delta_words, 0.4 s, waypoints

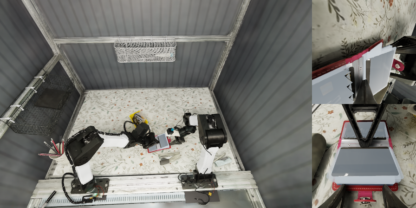R 83 870 390, -75 64 -18, -23 1 97, 54. L -1 859 370, 71 68 16, 66 -73 17, 0. Camera 886, -1 78 63, 100 1 0

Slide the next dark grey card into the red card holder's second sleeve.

R right 11 up 22 away 2 tipaway 0 open 1 L away 1 tipaway 0 open 1
